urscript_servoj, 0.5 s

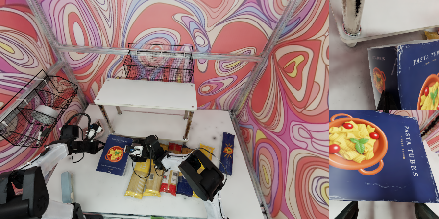R joints 45 118 63 27 -21 -40, 337 117 84, 34 83 -44, 89 -14 44, 71. L joints 13 86 50 -28 39 20, 339 274 108, 47 -54 -70, -38 -84 39, 0. Camera -61 -64 861, 68 2 -74, 5 -100 2
servoj([0.7911, 2.0554, 1.0964, 0.4630, -0.3580, -0.6931]) # right
rq_move(62) # right
servoj([0.2283, 1.5021, 0.8649, -0.4853, 0.6839, 0.3527]) # left
rq_move(255) # left

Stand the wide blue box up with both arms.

servoj([0.7940, 1.9570, 1.0996, 0.4903, -0.3886, -0.9461]) # right
rq_move(65) # right
servoj([0.1937, 1.3025, 0.7375, -0.3544, 0.7969, 0.2042]) # left
